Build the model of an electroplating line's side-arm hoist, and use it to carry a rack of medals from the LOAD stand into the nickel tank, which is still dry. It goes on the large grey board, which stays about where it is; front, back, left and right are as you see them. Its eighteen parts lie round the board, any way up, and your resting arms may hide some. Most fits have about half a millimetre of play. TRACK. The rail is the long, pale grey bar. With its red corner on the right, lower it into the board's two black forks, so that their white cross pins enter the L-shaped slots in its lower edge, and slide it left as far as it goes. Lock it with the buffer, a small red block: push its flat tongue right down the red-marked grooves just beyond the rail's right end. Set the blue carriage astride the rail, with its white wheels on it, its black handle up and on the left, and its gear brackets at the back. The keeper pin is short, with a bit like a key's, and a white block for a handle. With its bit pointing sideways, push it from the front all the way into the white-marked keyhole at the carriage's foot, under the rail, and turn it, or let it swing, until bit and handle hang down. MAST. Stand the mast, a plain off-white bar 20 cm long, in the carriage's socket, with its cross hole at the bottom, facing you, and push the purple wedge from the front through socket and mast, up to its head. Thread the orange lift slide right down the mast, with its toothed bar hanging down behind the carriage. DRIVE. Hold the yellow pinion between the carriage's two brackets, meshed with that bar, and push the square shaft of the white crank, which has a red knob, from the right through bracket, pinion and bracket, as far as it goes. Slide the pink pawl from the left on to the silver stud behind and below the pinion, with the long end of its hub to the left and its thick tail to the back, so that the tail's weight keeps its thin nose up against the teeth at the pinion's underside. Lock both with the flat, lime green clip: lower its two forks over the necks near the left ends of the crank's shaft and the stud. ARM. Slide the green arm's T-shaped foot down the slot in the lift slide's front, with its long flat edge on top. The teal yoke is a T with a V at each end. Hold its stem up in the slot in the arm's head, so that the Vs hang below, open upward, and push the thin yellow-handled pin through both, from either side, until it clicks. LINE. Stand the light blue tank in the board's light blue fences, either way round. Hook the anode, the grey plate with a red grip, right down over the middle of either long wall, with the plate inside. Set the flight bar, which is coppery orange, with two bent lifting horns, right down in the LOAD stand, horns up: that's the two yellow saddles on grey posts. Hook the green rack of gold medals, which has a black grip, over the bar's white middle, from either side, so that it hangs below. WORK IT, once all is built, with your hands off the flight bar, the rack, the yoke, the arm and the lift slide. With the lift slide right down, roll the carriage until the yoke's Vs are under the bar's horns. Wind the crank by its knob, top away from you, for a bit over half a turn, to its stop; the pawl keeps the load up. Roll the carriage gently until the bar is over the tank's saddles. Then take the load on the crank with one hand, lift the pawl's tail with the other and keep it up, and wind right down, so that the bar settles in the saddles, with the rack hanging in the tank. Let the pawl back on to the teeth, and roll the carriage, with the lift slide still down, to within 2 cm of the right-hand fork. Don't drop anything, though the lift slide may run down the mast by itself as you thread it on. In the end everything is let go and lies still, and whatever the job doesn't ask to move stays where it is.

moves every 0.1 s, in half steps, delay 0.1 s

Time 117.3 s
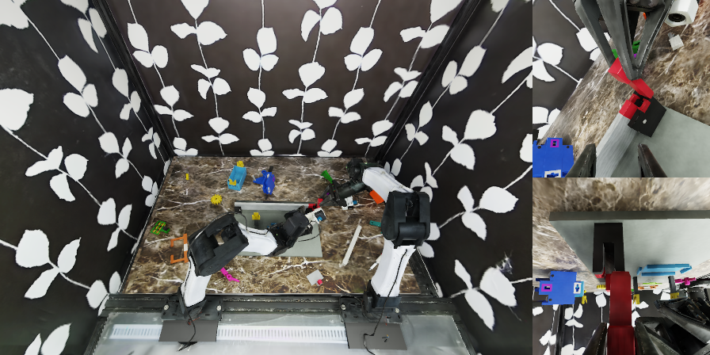C550 R556691374428570500497497400019 L541693364548537580553560440033

R490484521511502504490 L498504498
R492484520511502504490 L498504498
R492484520511500504490 L500504498
R491484516509500504490 L500504498
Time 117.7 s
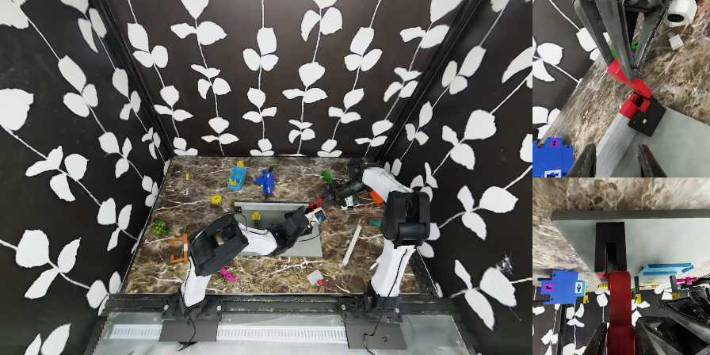C550 R556691374428569501496497400019 L541693364548537580553560440033

R492484512507500505490
R494486510507500503490
R495488507
R497490507
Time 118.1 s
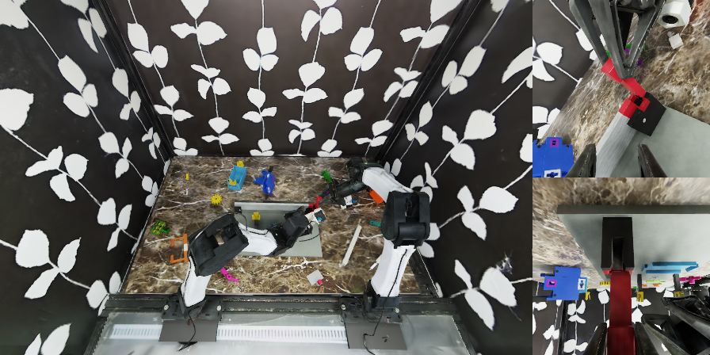C550 R555691376427568502496499400019 L541693364548537579553560440033

R499490504
R501490504
R502494502
R502496500
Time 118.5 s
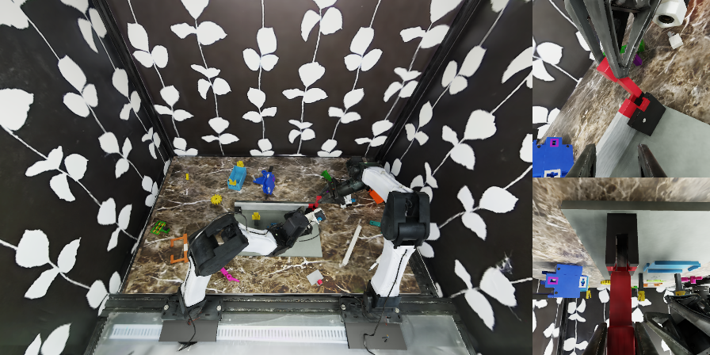C550 R555690376427568503496501400019 L541693364548537579553560440033

hold
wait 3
R496502499
R491502498499500496490
R487504499
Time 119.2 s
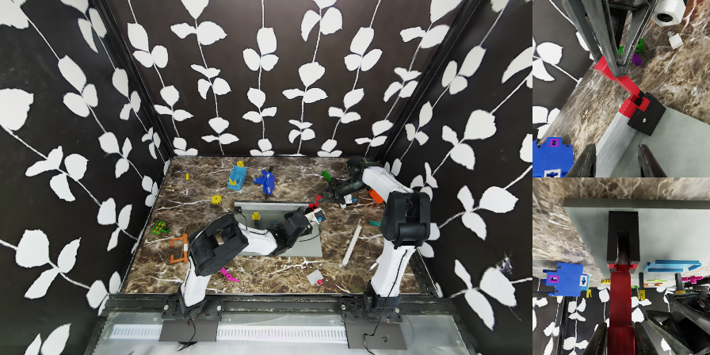C550 R555689376427568504496501400019 L541693364548537579553560440033

R484506499499500494490
R490508502499502494490
R498510502499502494490
R500514502
